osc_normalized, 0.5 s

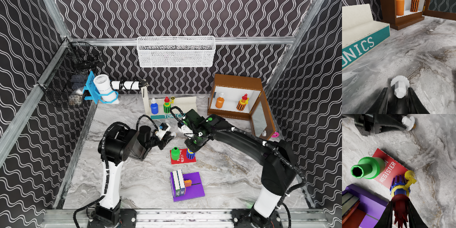R 288 -45 127, 18 16 -97, 67 -74 0, 22. L 413 61 22, 51 -79 -33, -84 -55 1, 31. Camera -122 51 888, 62 1 -78, 0 -100 -1

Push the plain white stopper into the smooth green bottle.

[0.042, 0.029, 0.137, 0.045, -0.056, -0.001, 0.23, 0.000, 0.000, -0.004, 0.000, 0.000, 0.000, 0.33]
